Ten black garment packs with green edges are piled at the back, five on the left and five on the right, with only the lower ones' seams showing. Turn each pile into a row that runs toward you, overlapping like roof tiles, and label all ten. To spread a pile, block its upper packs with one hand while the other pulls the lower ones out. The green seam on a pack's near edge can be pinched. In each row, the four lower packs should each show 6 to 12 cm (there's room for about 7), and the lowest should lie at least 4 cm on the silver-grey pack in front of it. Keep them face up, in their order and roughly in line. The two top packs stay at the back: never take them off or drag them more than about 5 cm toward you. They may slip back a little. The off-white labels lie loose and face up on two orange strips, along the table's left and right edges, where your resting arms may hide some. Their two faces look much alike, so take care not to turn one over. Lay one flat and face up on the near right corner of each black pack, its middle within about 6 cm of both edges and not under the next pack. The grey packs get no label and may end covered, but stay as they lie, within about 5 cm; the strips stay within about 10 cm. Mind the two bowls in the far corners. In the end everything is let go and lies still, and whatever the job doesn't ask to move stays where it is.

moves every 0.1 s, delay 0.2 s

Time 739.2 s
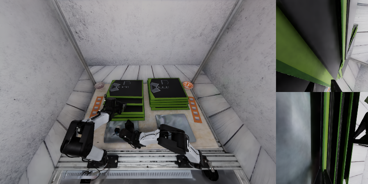C549 R477689334477534591497406534004 L472675365549557566527418550021

L467506450502494496500
L459519447506492493500
L460517454509492491500
L476505470510496492500
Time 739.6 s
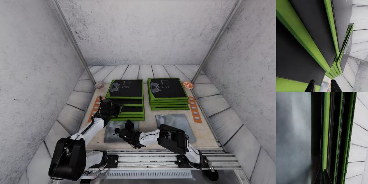C549 R477689334478535591497406535004 L465669353546555570526417549021

L487498482510499493500
L498497492505502495500
L502502495501503496500
L505505496499503497500
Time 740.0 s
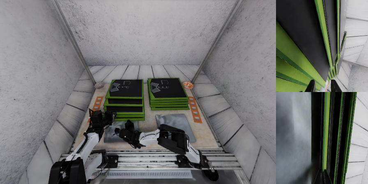C549 R477689334478535591496406535004 L454671343542544579517410541021

L504507496498502498500
L503509496496501498500
L502510495496501498500
L502509496496500498500
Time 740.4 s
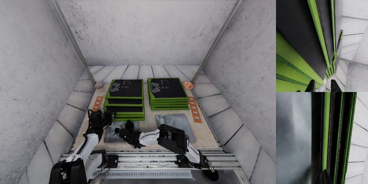C549 R477689334478535591496406535004 L455670343544541580517409537021

L502509496496500498500
L501506498497500499500
L501504499
L501502499
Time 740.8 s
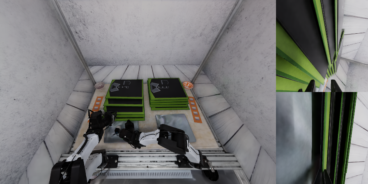C549 R478689334478535591496406535005 L455671342545542579517409539021

hold
hold
hold
hold
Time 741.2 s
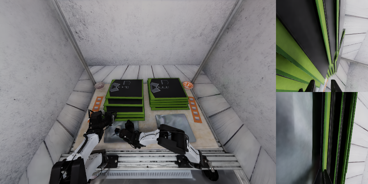C549 R478690334478535591496406535005 L455672342545543578516410540021

hold
hold
hold
hold
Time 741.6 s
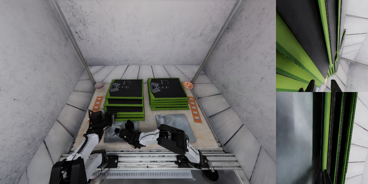C549 R478690334478535591496406535005 L455672342545543578516410541021

L500506501
L500513501
L500520501
L499522502
L499513504504499500500
L499505506506499500500
L499496507507500500500
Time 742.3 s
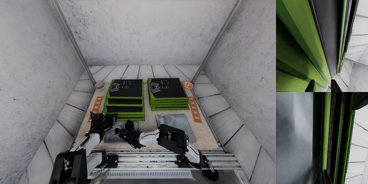C549 R478690334478535591496406535005 L455681340546547575515412546021

L498494507506500501500
L499493505505500501500
L500495503504500501500
L500496503503500501500
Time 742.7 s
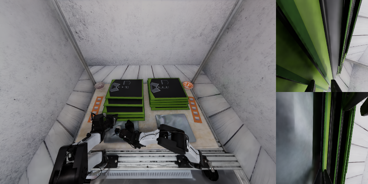C549 R478690334478535591495406535005 L455682341546545577515411543021

L500497502
L499498502
hold
hold
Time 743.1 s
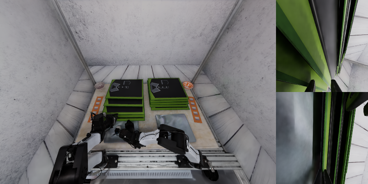C549 R478690334478535591495406535005 L455681342546543578515410541021

hold
hold
hold
hold
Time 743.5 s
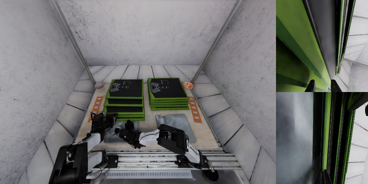C549 R478690334478535591495406535005 L455681342545543578515410541021

hold
L492502503500495503500
L484504506500491505500
L478504508500487507500
L474504509500485509500
L477502507501486508500
L481501506501489507500
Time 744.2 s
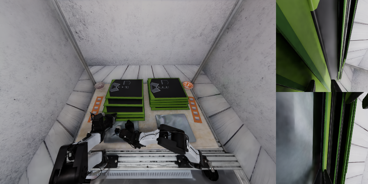C549 R478690334478535591495406535005 L452682344538545581516411542021

L487499504501493504500
L492498503501496503500
L496497502501498502500
L497497502
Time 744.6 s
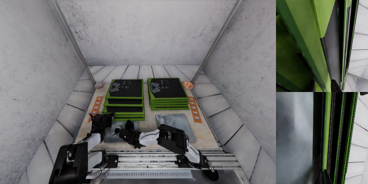C549 R478690334478535591495406535005 L447683345527547584517412544021

L498497502
L498497502
L499497501
L499497501
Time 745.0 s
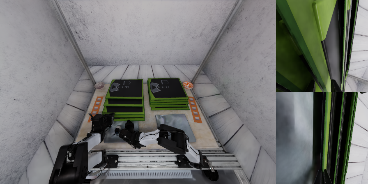C549 R478690334478535591495406535005 L446683345526547584517412544021

L500497501
L500498501
L500498501
hold
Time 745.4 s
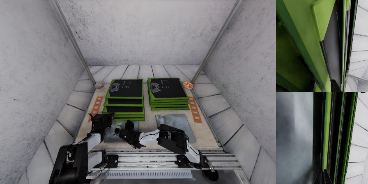C549 R478690334478535591495406535005 L446683345525547585517412544021

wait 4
L500499501500500500485
L500499501500500500485
L500499501500500500493
L500498501
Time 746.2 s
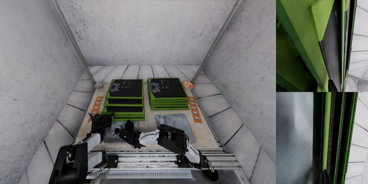C549 R478690334478535591495406535005 L446683345525547585517412544010

L500498501
L500498501
L500494501499499497500
L499490501498497495500
L499486500496496493500
L498486499495495492500
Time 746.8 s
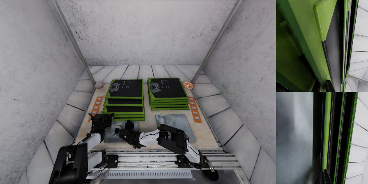C549 R478690334478535591495406535005 L446683345525548584517412545007

R500499497 L499491499495496493500
R501499494 L499498498494497495500
R501499487 L500502498493498497507
R503499481 L499501498492498497500
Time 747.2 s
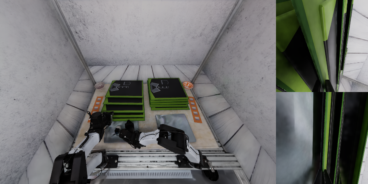C549 R478690334478535591495406535005 L446677346525548584510412547006

R504499474 L499498500492499498500
R505499468 L499496501491498498500
R506499465 L500496501491499499500
R506499464 L499497501491499499500
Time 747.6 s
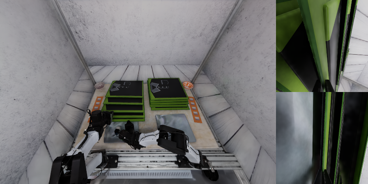C549 R478690331479534592496406534005 L446675347525553581509415553005

R506498469 L499501499492499499500
R506497474498498500496 L500505498493499499500
R505497481497497500496 L500509496494499499500
R504497486497497500496 L500509497495499499500
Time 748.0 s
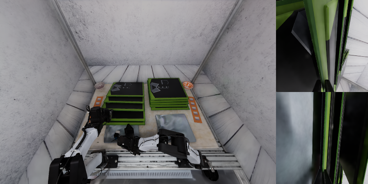C549 R478690325480533592496406533005 L445671348525556579508417556005

R503498488497498500496 L500508497496499500500
R503498489498498500496 L500507498496499500500
R503498489498498500496 L500507498496499500500
R502499490498498500496 L500506499497499499500
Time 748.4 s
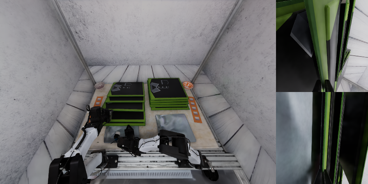C549 R478690323479533592496406533004 L445672348525557578508419557005

R501500493 L500504499
R500502496
R499502498
R499502499
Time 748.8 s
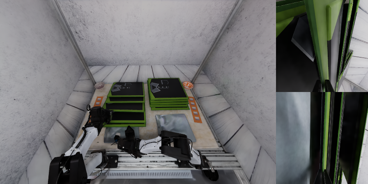C549 R479689321479534592496406534004 L445674347525560576508421560005

R499502499
R499502500
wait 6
L500499501497502501517
L499498501494503502517
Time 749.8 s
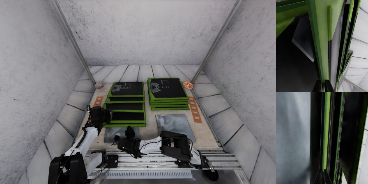C549 R479689321478534592496406534004 L445674347525560576507421561005

L498495498485505504510
L498495492477508506500
L499488481479508506500
L501478474486507505500
